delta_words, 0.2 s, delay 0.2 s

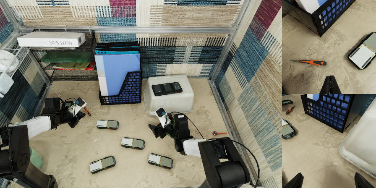R 88 788 467, -58 43 69, 75 -4 66, 81. L -308 796 509, 50 66 56, 68 10 -72, 0. Camera 879, 1 77 64, 100 -1 0

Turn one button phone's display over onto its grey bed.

R left 63 down 2 away 3 tipnear 2 ccw 14 tipright 3 close 1 L right 15 down 1 near 12 tipnear 4 cw 16 tipleft 2
